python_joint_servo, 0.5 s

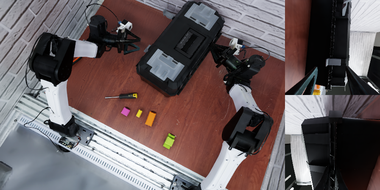R joints 4 156 115 40 -67 89, 619 -115 108, 35 94 -2, -2 -1 -100, 12. L joints 7 129 69 43 79 -75, 478 199 111, 31 -95 -6, 6 -4 100, 65. Camera 143 3 754, 20 10 -97, 44 -90 -1
right.servo_j([0.064, 2.722, 2.009, 0.690, -1.165, 1.554])
right.gripper.move(0.012)
left.servo_j([0.124, 2.244, 1.197, 0.744, 1.383, -1.306])
left.gripper.move(0.065)

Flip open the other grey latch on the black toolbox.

right.gripper.move(0.000)
left.servo_j([0.121, 2.242, 1.170, 0.773, 1.390, -1.291])
